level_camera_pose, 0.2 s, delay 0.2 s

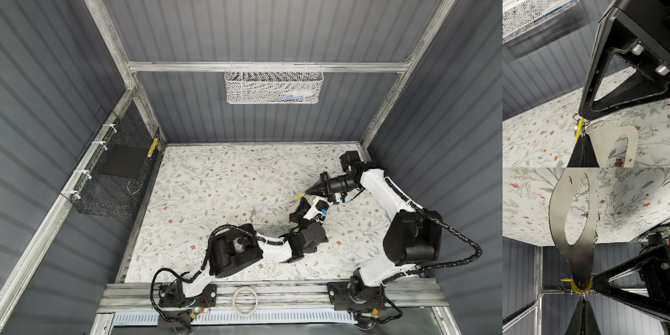R 222 709 423, -84 54 4, -7 -4 -100, 2. L 200 731 401, 6 2 100, 91 41 -7, 2. Camera 900, 0 79 61, 100 0 0
R555677356416554504493496400002 L550683350506502600591541493002

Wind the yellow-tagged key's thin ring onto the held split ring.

R555677356416554504493496400000 L549681350506503600590544493000
